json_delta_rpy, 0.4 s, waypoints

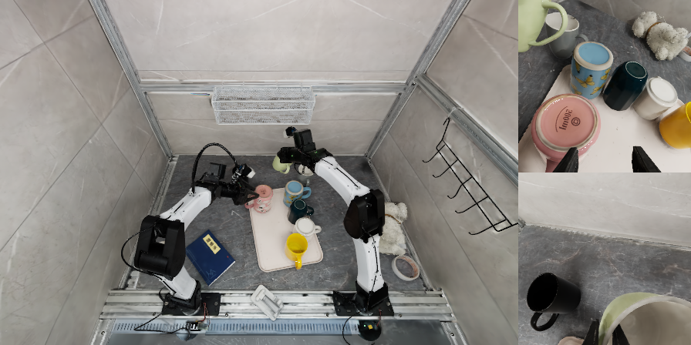R 552 -31 216, 66 46 -59, 35 -89 -31, 12. L 363 87 185, 21 -86 -47, -90 -36 26, 42. Camera -116 68 891, 64 0 -77, 0 -100 0

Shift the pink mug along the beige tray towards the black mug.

{"right": {"position": {"x": 4.2, "y": 5.6, "z": -57.0}, "rotation": {"roll": -17.0, "pitch": 4.7, "yaw": -0.3}, "grip": 0.00}, "left": {"position": {"x": 12.5, "y": 44.7, "z": -57.7}, "rotation": {"roll": 15.1, "pitch": -4.3, "yaw": -8.8}, "grip": 0.46}}
